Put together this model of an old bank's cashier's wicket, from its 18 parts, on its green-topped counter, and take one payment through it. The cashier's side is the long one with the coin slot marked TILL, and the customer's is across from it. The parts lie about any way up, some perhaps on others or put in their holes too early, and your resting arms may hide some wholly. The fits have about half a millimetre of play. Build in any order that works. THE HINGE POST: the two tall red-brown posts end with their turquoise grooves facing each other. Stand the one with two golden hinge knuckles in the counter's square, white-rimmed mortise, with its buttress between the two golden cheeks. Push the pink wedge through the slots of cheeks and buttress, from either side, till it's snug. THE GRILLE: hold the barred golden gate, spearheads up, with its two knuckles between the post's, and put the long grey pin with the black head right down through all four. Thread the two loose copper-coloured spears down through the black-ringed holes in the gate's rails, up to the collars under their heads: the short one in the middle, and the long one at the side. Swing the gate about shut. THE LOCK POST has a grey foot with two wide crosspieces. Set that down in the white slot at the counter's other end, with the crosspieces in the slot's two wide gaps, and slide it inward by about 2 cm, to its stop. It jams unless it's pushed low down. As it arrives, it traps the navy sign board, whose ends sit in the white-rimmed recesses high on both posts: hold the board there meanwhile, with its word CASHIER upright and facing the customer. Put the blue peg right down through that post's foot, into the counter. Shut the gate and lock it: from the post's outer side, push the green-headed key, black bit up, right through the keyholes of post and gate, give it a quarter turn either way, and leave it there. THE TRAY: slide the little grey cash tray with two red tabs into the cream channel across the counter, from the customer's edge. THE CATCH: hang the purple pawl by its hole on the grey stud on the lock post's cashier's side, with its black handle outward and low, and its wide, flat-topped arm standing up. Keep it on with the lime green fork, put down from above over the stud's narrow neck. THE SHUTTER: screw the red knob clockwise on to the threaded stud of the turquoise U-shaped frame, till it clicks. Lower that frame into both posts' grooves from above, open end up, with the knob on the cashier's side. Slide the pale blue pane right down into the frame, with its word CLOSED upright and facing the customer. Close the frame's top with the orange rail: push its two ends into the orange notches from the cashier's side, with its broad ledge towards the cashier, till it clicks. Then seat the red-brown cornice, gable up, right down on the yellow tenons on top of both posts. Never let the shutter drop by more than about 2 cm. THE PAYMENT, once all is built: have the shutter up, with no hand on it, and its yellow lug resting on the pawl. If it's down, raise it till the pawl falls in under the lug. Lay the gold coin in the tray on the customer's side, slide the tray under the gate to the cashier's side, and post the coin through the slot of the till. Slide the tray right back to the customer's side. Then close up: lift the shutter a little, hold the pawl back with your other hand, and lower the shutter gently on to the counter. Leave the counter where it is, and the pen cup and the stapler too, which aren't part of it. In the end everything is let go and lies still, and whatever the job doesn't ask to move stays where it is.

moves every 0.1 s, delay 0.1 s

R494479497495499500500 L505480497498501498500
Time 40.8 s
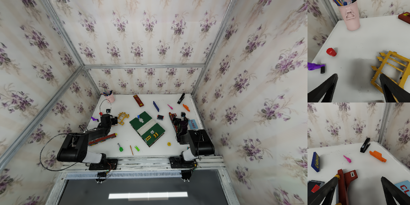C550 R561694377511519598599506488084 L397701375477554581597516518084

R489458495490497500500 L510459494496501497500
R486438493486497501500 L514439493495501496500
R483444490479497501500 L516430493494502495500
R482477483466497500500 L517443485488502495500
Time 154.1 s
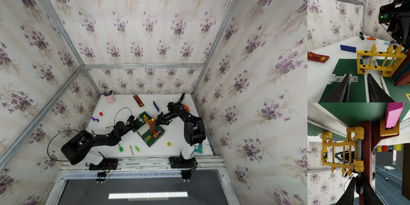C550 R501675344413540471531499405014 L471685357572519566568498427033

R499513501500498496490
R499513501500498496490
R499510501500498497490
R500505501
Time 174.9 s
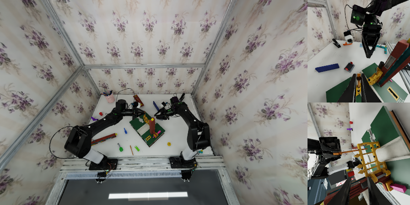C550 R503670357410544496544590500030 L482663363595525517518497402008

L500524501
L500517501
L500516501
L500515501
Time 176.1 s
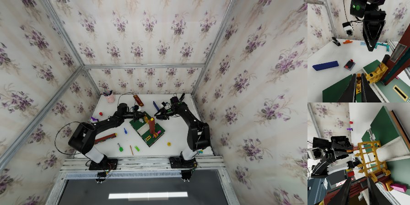C550 R503670357410544496544590500030 L483672363596523518518499402008

L499518499497498502493
L499518498497498503493
L498518498497498503493
L498518498497498503493
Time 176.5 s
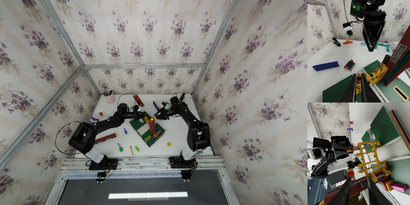C550 R503670357410544496544590500030 L483672363596522518518499402008

L498518498497498503493
L498517498497498503493
L499517498496499503493
L499515498496499503493
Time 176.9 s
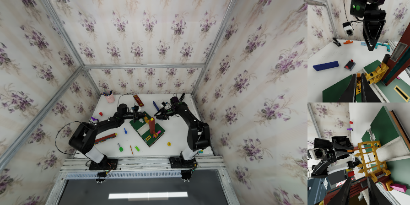C550 R503670357410544496544590500030 L483677362595525518520498402008

hold
L500497501
L500497501
L500497501
L500497501
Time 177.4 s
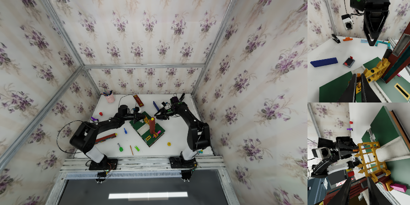C550 R503670357410544496544590500030 L483677363595525518520498402008

L500497501
L500497501
L500497500
L499498500
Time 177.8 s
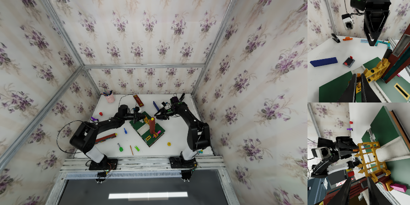C550 R503670357410544496544590500030 L483677363595526518520497402008

L499497500
R515498503505504497500 L500498500500500499514
R529495507509508495500 L500499500500500499506
R529495506509507495500
R536490506512509494500
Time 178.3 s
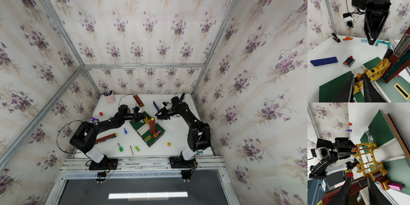C550 R506670358411547500547588501030 L483677363595526519520497402015

R538489505514509492500
R543488504515511491500 L488496498501501500500
R547486505516512490500 L476493497
R546486504515512489500 L469489493500499501517
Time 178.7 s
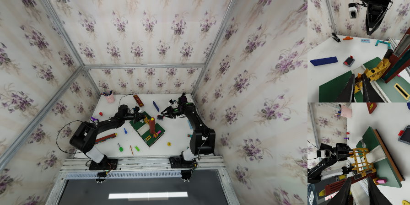C550 R518667361416551516553585507030 L482677363595527519521496402013

R544487503515512488500 L466485492500497500517
R543486502515511487500 L474480488496493500509
R543484502515511487500 L481478487492489501500
R530489500511508490500 L484482488488485502500
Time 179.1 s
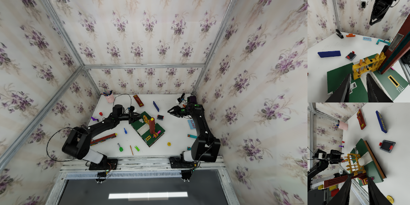C550 R532662363425556534563577512030 L472674360593530524527491404030

R517493500507505494500 L483487491485482502500
R507495499504502497500 L482495491482480503500
R504496500503501498500 L483500491481480503500
R504496500502501498500 L484503489481480503500
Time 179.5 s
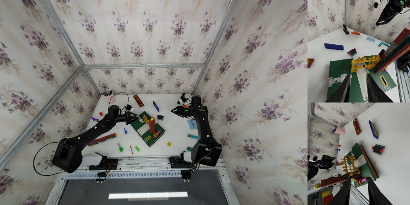C550 R538661364429558541567573513030 L467669357587536534544479413030

R504496500 L485505489481480503500
R503495499 L485507488480480502500
R502495500 L486508488480480502500
R501495500 L486510487480480502500
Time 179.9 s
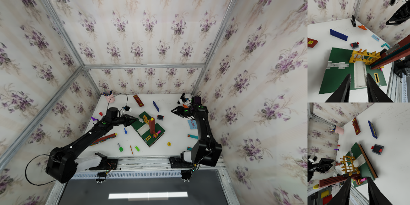C550 R538661363430559541568572513030 L463670351577549541561462431030

R501496501 L487511487481481502500
R501497501 L487512486481481503500
R501498501 L487513486481481503500
L488513485481481503500
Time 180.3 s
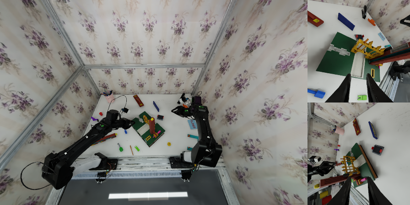C550 R538660363431558542569572514030 L460674346569559542572453449030

L489512485482480504500
L490511485482480504500
L490510485483480504500
L490508486484480505500
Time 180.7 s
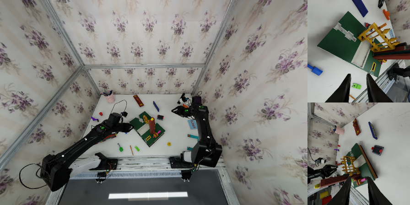C550 R538660364431558542569572514030 L457681339557573537582449474030

L491506486485480505500
L492505485485481506500
L492508484485481508500
L492511483485481510500
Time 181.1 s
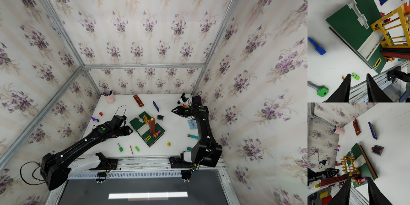C550 R538660364431558542569571514030 L455686331546584531588453498030

L492513482485481511500
L492514481486481513500
L493514481486481514500
L495514480487481516500
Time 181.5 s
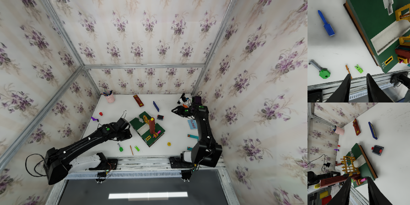C550 R538660364431558542569571514030 L453693322528594518593469521030

L495515479488482517500
L495514480491484517500
L495511483493485516500
L495508487495487514500
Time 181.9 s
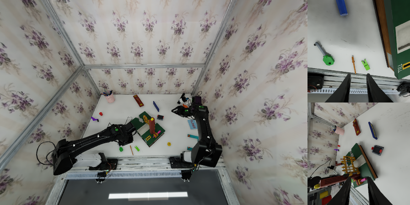C550 R538660364431558542569571514030 L453698315511599508593487534030

L496504493498490510500
L497505498500493506500
L497506502501496503500
L498508503502497502500
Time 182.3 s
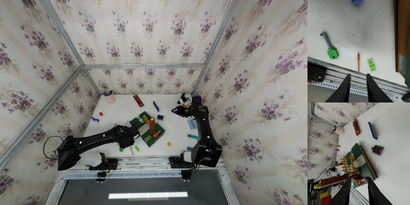C550 R538660364431558542569571514030 L453700311501600504591497542030

L498510503501498502500
L498512503501499503500
L499512503
L499511503
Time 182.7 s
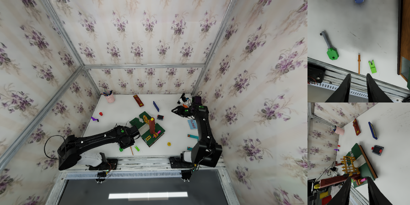C550 R538660364431558542569571514030 L452703311500600503590499544030

L499508503
L500505503
L500504503
L499504502
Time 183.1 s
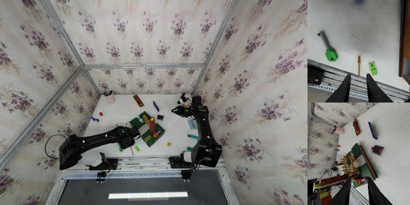C550 R538660364431558542569571514030 L453704311500600504590499544030

L498503502
L498503502
L498503502
L499502501
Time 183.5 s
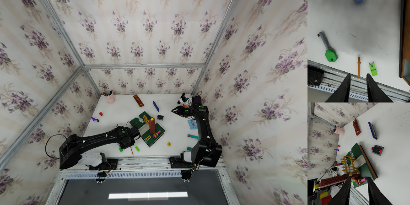C550 R538660364431558542569571514030 L452704312499600504590499544030

hold
hold
hold
L500510501
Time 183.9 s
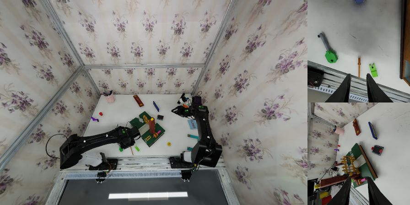C550 R538660364431558542569571514030 L452705312498600505590499544030

L500521502
L500527502
L503527504500502499500
L506520506501502497500
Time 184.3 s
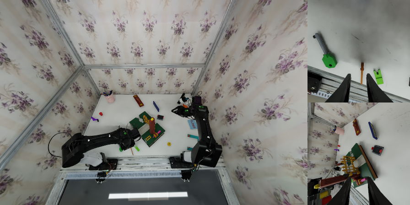C550 R538660364431558542569571514030 L451713311495600503590503544030

L507515506501502497500
L506510505501502497500
L504508504501501497500
L503505503
